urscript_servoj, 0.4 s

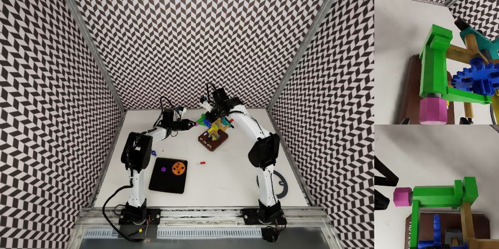R joints 23 126 128 -59 -12 -19, 487 -53 191, 39 38 -84, 70 -71 1, 5. L joints -16 119 79 11 46 -28, 485 36 134, 37 -87 -34, -49 -49 72, 39. Camera -120 56 881, 63 1 -78, 0 -100 -2
servoj([0.4048, 2.1957, 2.2254, -1.0363, -0.2075, -0.3282]) # right
rq_move(240) # right
servoj([-0.2845, 2.0836, 1.3802, 0.1985, 0.8063, -0.4828]) # left
rq_move(147) # left

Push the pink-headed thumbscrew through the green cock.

rq_move(255) # right
servoj([-0.2717, 2.0727, 1.3590, 0.1995, 0.8207, -0.4895]) # left
rq_move(145) # left
